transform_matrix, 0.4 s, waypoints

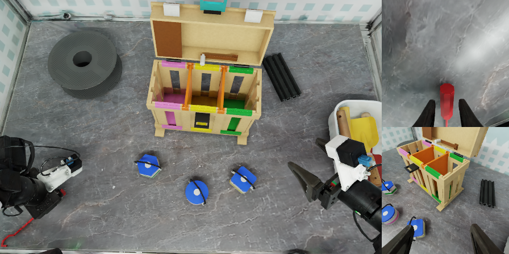R 251 -225 206, 71 57 -41, 63 -78 1, 73. L 171 356 33, 1 1 -100, -69 -72 -2, 29. Camera 122 1 729, 33 2 -94, 3 -100 -1
right matrix: 0.315 0.626 0.713 0.251 0.267 -0.780 0.566 -0.225 0.911 0.012 -0.413 0.206; gripper: 0.073
left matrix: 0.721 -0.693 0.010 0.171 -0.693 -0.721 0.012 0.356 -0.001 -0.015 -1.000 0.033; gripper: 0.029

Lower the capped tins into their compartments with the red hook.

right matrix: 0.314 0.626 0.714 0.251 0.267 -0.780 0.566 -0.225 0.911 0.012 -0.412 0.206; gripper: 0.075
left matrix: 0.721 -0.693 -0.001 0.171 -0.693 -0.721 0.005 0.356 -0.005 -0.003 -1.000 0.014; gripper: 0.028
